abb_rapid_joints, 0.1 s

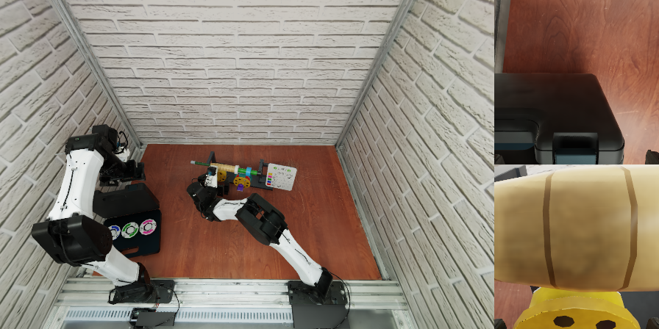R joints 56 140 94 22 65 23, 449 79 101, 96 -20 -18, -21 -98 -2, 92. L joints 13 95 101 -84 0 -1, 321 375 246, 20 5 -98, 24 -97 0, 92. Camera -112 -58 881, 63 0 -78, 1 -100 0
T_ROB_R: MoveAbsJ [55.7,140.5,94.5,22.2,65.0,23.4], vmax, fine, tool0;
T_ROB_R: g_MoveTo 92.2;
T_ROB_L: MoveAbsJ [13.0,94.6,101.0,-84.2,-0.1,-1.1], vmax, fine, tool0;
T_ROB_L: g_MoveTo 92.5;

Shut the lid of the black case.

T_ROB_R: MoveAbsJ [56.4,139.9,93.6,20.6,65.9,24.8], vmax, fine, tool0;
T_ROB_R: g_MoveTo 92.9;
T_ROB_L: MoveAbsJ [12.7,95.9,99.8,-84.2,0.1,-0.9], vmax, fine, tool0;
T_ROB_L: g_MoveTo 93.0;
